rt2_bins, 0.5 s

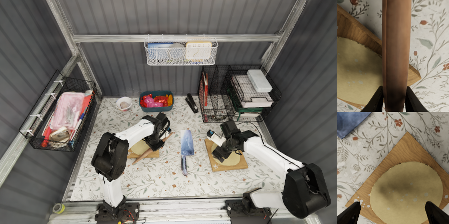R 262 -219 84, 27 9 -96, 70 -70 13, 88. L 301 142 61, 5 7 -100, -76 -65 -8, 27. Camera -117 65 882, 63 -1 -77, -2 -100 -1

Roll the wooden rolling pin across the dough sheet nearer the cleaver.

0 128 128 128 128 128 128 0 134 161 125 135 123 53 208
